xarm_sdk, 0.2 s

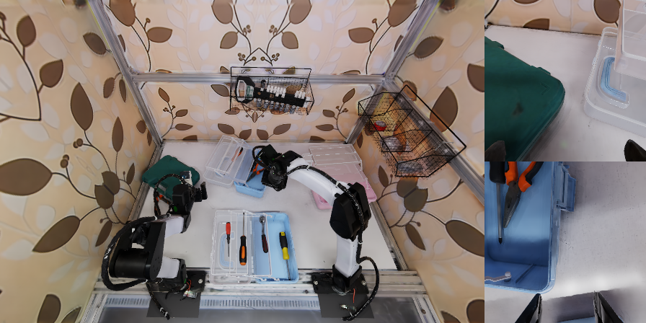R 365 -64 123, 28 4 -96, -25 -96 -11, 40. L 374 292 95, 91 -1 -41, 3 -100 9, 93. Camera -130 60 882, 64 1 -77, 1 -100 0
right.set_servo_cartesian([364.6, -63.6, 123.0, -173.2, -15.1, -16.3])
right.set_gripper_position(361)
left.set_servo_cartesian([373.7, 291.9, 95.1, 167.1, -65.2, 13.7])
left.set_gripper_position(850)

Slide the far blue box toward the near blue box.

right.set_servo_cartesian([384.3, -60.6, 120.0, -173.2, -14.5, -18.4])
left.set_servo_cartesian([373.8, 291.9, 95.2, 167.1, -65.3, 13.7])
